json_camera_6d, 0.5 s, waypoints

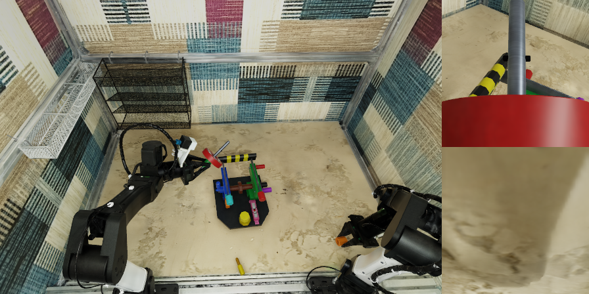R 416 318 829, -45 63 64, 16 75 -64, 27. L -53 57 823, 90 -14 41, 43 51 -74, 22. Camera 872, -1 -65 -76
{"right": {"position": [0.416, 0.318, 0.829], "rotation": [0.882, 0.185, 0.434, 0.157, 0.753, -0.639], "gripper": 0.027}, "left": {"position": [-0.053, 0.057, 0.823], "rotation": [0.106, -0.845, -0.524, 0.425, 0.515, -0.745], "gripper": 0.022}}

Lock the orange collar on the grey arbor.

{"right": {"position": [0.414, 0.157, 0.904], "rotation": [0.864, -0.300, 0.405, 0.372, 0.921, -0.111], "gripper": 0.013}, "left": {"position": [-0.053, 0.057, 0.823], "rotation": [0.106, -0.846, -0.523, 0.425, 0.514, -0.745], "gripper": 0.009}}
